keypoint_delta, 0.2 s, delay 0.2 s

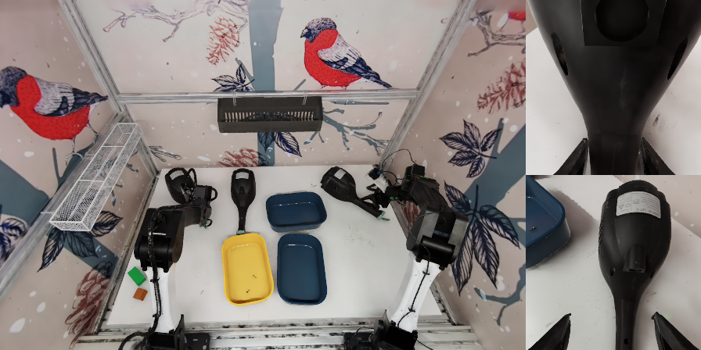R 426 784 600, -59 66 47, 62 -1 79, 72. L -307 868 595, -46 68 58, 80 3 61, 44. Camera 896, 0 74 67, 100 0 0

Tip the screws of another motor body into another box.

R500500500497500496503500503 L500501506464492481535495533
